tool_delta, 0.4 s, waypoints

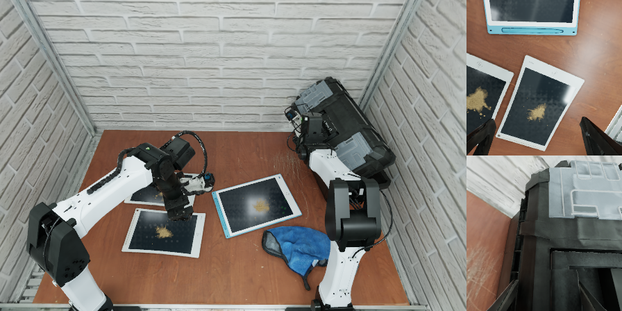R 286 705 691, 29 48 83, 69 -71 17, 55. L -144 726 403, 17 98 5, 31 -1 -95, 89. Camera 885, 1 77 63, 100 -1 0

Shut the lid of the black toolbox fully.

R486516504527501530459 L517504532500500500501
